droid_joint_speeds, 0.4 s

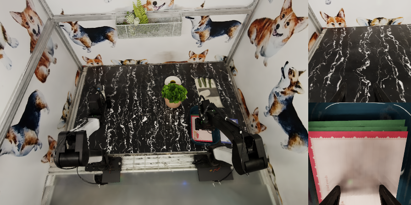R joints 10 66 32 -45 3 17, 192 -276 41, 17 -3 -98, -9 -100 2, 58. L joints 0 76 27 23 -2 3, 381 314 134, 90 4 -43, 2 -100 -6, 40. Camera -191 1 983, 52 1 -86, -3 -100 -3

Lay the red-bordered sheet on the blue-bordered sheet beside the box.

[0.00, 0.01, -0.04, -0.01, 0.00, 0.00, 0.43, 0.00, 0.00, 0.00, 0.00, 0.00, 0.00, 0.57]
